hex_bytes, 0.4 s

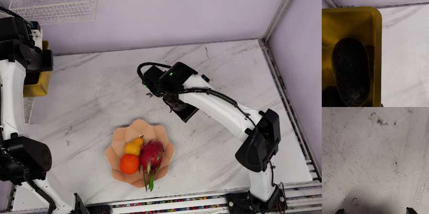R 74 693 356, 25 94 24, 66 1 -75, 58. L -403 599 483, -18 82 54, 98 16 8, 3. Camera 869, -1 89 46, 100 1 0

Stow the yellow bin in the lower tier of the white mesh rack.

8048038037F68017FD5FD7F078981686080B830FFF
